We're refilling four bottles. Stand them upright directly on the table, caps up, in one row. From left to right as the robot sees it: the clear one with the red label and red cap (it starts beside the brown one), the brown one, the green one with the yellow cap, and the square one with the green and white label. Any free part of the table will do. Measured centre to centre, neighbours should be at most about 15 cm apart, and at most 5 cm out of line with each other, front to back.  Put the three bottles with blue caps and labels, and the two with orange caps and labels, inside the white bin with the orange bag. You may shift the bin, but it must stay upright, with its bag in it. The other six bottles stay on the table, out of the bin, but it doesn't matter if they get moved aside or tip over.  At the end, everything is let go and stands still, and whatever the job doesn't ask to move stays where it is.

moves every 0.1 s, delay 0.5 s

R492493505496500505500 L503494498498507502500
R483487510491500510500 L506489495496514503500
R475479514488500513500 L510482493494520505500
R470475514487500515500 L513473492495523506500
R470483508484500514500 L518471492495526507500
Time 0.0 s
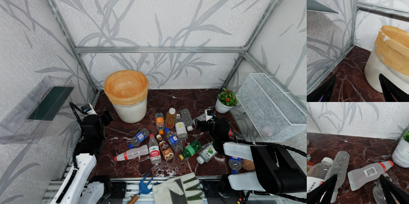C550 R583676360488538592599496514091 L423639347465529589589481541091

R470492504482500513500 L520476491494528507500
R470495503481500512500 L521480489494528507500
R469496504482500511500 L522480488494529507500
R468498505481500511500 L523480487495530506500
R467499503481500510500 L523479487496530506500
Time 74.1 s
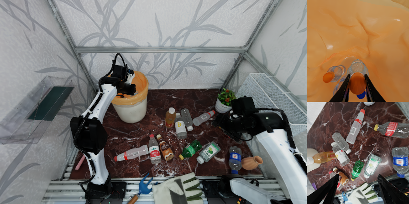C550 R587646323497593538581525446082 L468643394526577558595491469030

R532537477480493493500 L503517504499502503490
R531535479481493494500 L501505505
R531536479482492494500 L501503505
R529536481482491495500 L501503504
R526535481482491496500 L502503504
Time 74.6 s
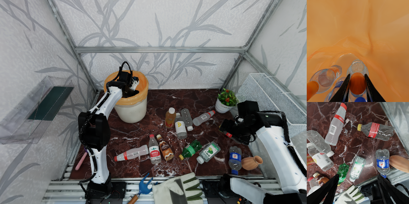C550 R602656318507597523583507445082 L471657393526583549592493462030

R518528484485493498500 L501503503
R512525485488493499500 L501503502
R509524485489494500500 L501502501
R507526483489495501500
R506525483489496501500
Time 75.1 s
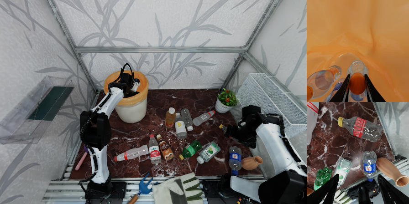C550 R615667314514599508586492449082 L472660393525584549592495461030

R503522484490497501500
R502520485490497502500
R501519485490498502500
R501519484490498502500
R500519483490498502500
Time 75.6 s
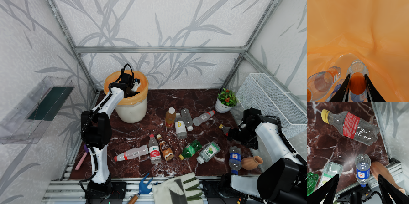C550 R621673313518598503588485455082 L472660394525584549592495461030

R499518483490498503500
R498515483490499503500
R496513484491499503500
R495512484491499503500
R495512484491499504500
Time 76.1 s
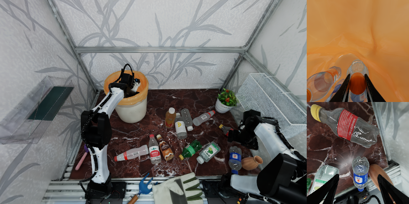C550 R623676313520598501589483457082 L472660394525584549592495461030

R494512483491500504500
R494510485492500503500
R495505488494500503500
R497502492496500502500
R498501495
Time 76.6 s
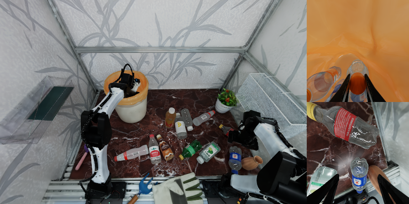C550 R625678312520598500589481458082 L472660394525584549592495461030

R499500498
hold
hold
hold
hold
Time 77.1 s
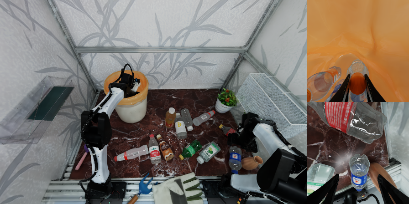C550 R623681309518598493590481460082 L472660394525584549592495461030

L500499500500500500516
L500499500500500500516
L500500500500500500514
hold
hold
hold
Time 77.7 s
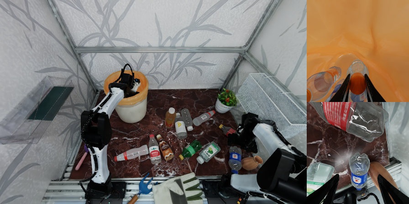C550 R623681308517598492590481460082 L472660394525584549592495461030

R505514501 L499497497
R509528501501500499500 L497493494
R513541501 L496489492
R511534503 L496488492
R512525508505498497500 L495480493500499497500
R512520511506498496500 L493472495500498495500
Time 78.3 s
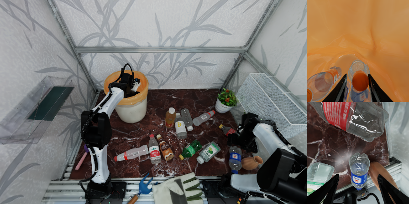C550 R623681308517598492590481460082 L472660394525583549592496461044

R510518508504499497500 L493465496501497492500
R508516505503499498500 L490463496501496491500
R506509505503499498500 L488466493500495491500
R504504504502499498500 L489466491499495491500
R501503502501499499460 L491463489500495491500
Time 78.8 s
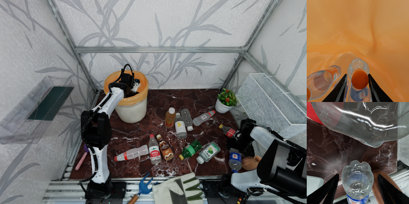C550 R626693306516598490589481459082 L472660393525585547592495461044

R500503501501499499460 L492461488501495491500
R496485503501499499460 L491457485502495491500
R492468507502499499460 L489451484504494491500
R483455515505500499460 L491444482506494491500
R475447525508501498460 L493441481507494492500
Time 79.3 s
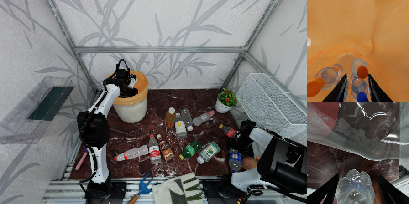C550 R628697308517598493589481459072 L469652394529583548593488465044

R466450525510504501490 L498442478508496495500
R461455521510508504490 L502446476508497497500
R462461516511511507490 L505455473508499500500
R463464515511512508490 L506461472508499503500
R468470513510511508490 L507470474506500504500
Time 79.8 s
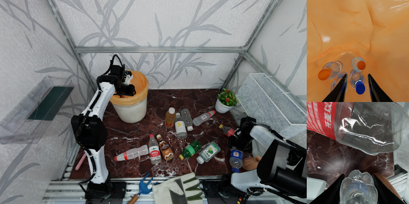C550 R626689312519598496590481462059 L466643391532580551594481471044

R466471513511510509490 L506475474506499505500
R464470514512510511490 L503479475506498505500
R466471513512509510490 L500481475505498504500
R465469515513509511490 L500474478508497501500
R464469515513510512490 L499469480510497498500
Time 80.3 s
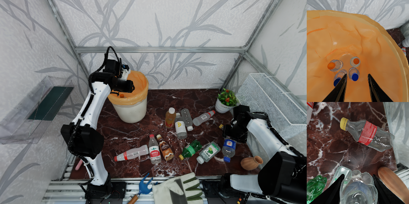C550 R613674322516598508589489456059 L467627385532575559594483471044

R466470514512509511490 L500470482510497497500
R464468515513509512490 L503469482510498496500
R463467515514509513490 L505469481510499495500
R466469514513508513490 L505473482509499495500
R465467515513508514490 L506473480510500493500
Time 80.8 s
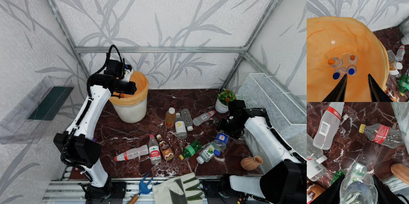C550 R600666327507598518586503449059 L470622377529573562594488469044

R463465517514508514490 L508472479511501492500
R464466518514508514490 L508474480510501492500
R463465519515508515490 L509471480512502490536
R463463520515508516490 L511471479513503488536
R466463519515507515490 L510474480512503488520
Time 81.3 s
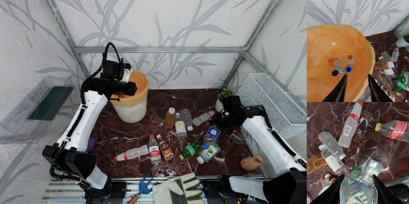C550 R588659331498596527582518445059 L472615371531567567594487469044

R464460520516507516490 L512471479514505487500
R463459521516507517490 L513469479515506486500
R467462519515506515490 L512473481513505487500
R465460520515507516490 L512471481515506486500
R463459521515507517490 L512471480516506485500
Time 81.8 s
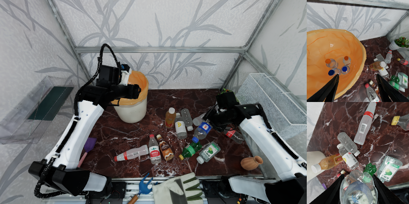C550 R574651336486592537574535442059 L475609364537558573593482466079

R469462518514506515490 L510476483514506487500
R468461520514506516490 L511473482515507486500
R466460521514506517490 L511471482517507485500
R469463520513505515490 L509476483514506487500
R467462521513506516490 L509474482515507486500
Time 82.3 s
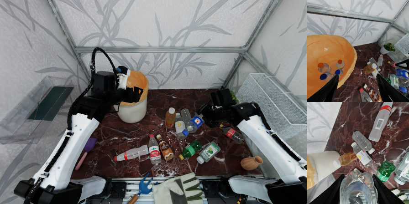C550 R562643341476585548565550443059 L479604357548543576588475459080

R466461523513507517490 L509472482517508486500
R470464520512506516490 L507477483515507488500
R468460521513506517490 L507476482516507487500
R467457521514506518490 L507473481518508486500
R470459519513505516490 L506477482516507488500
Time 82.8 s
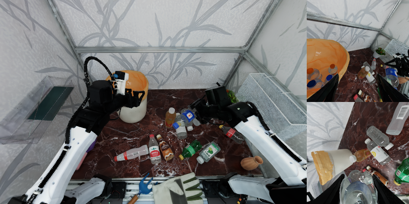C550 R550635345466576556554564446059 L482601352557527578581468451080

R467457520513506518490 L506476481517508488500
R466454521514506520490 L506475480518508487500
R470458518513505518490 L504479481516507489500
R468455518513506519490 L504479482517508489500
R467452519514506521490 L504479482519508488500
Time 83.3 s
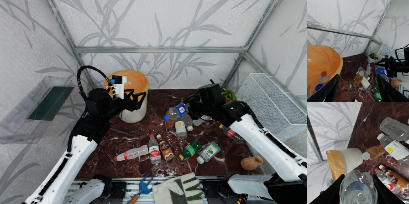C550 R539628349459566563542575448059 L484599349564510576573465442080

R470454518513505519490 L503482483518507490500
R471455516512505519490 L502485484517507490500
R475456515512505519490 L501484486517506491500
R475456513512505519490 L501489488516506492500
R478458511511504517490 L500493490513505493500
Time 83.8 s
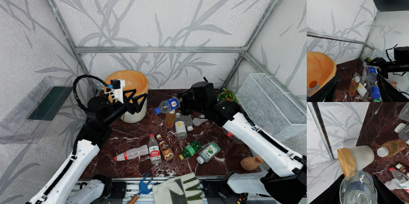C550 R528621354454555569528583452059 L486597346570492571565465432080

R485463509510503514490 L503493491512504495500
R490466507509503511490 L506493492510503496500
R494470504508502509490 L507495494508502497500
R495473503507501508490 L507498496506502497500
R495474503507501508490 L505500497505501497500
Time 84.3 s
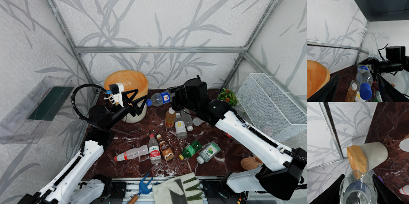C550 R518615358449543575513589457059 L488596344573475564557470423080

R495475502507501507490 L504501499505500498500
R495477502506501506490 L503501499504500498500
R496482501504500505490 L501500498504499498500
R499490501502500503490 L498499497503499498500
R500498500 L497498496503498498500
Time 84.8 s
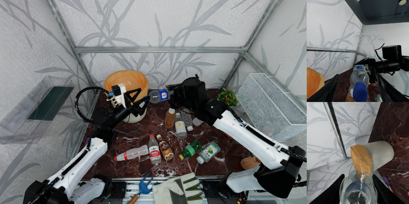C550 R517612360449539577508591459059 L491596344574467558552474419080

R501502500 L496499496
R501503500 L497501497
R501503500 L497502497
R501503500 L497500497
R501503500 L498498497
